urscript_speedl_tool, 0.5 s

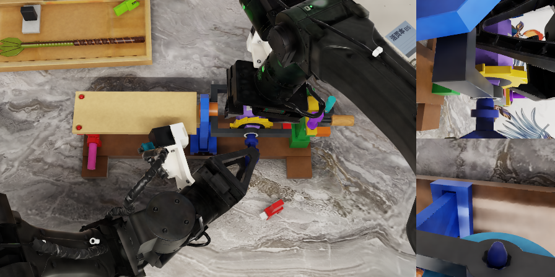R 78 725 324, -27 96 -3, 96 27 0, 57. L 70 720 249, 68 19 71, 26 -96 0, 35. Camera 834, 2 93 36, 100 -3 0

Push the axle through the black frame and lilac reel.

speedl(in_tool([-0.002, -0.002, 0.001, 0.01, -0.01, 0.00]), a=5) # right
rq_move(98) # right
speedl(in_tool([0.001, -0.001, 0.002, 0.00, 0.00, 0.00]), a=5) # left
rq_move(172) # left
